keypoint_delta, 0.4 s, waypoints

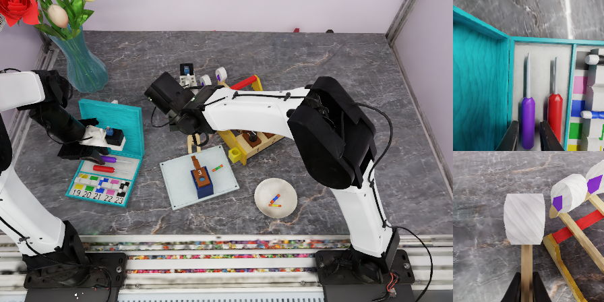R -79 632 487, -8 74 67, 99 1 10, 10. L -304 679 384, 34 94 -6, -15 -1 -99, 21. Camera 709, 1 86 51, 100 -1 0

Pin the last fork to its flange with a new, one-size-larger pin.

R500502500509500501490500499 L505467466501505550470501539
